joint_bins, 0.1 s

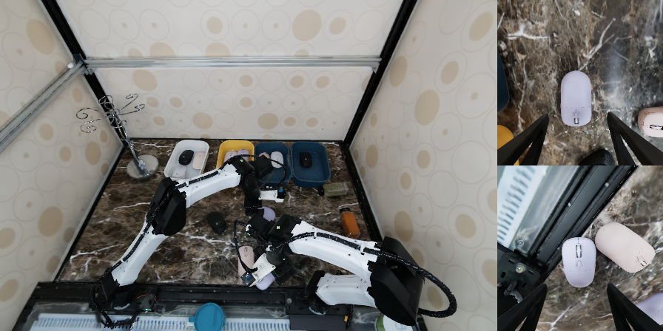R joints 55 66 39 -61 -5 -72, 82 -160 71, -7 8 -99, 79 61 -1, 83. L joints -51 141 128 -65 12 39, 308 -123 65, -3 -28 -96, -100 2 2, 83. Camera -167 -97 858, 66 2 -75, 2 -100 0

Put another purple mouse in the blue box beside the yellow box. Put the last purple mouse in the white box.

128 133 121 138 128 126 231 128 129 121 136 128 128 229
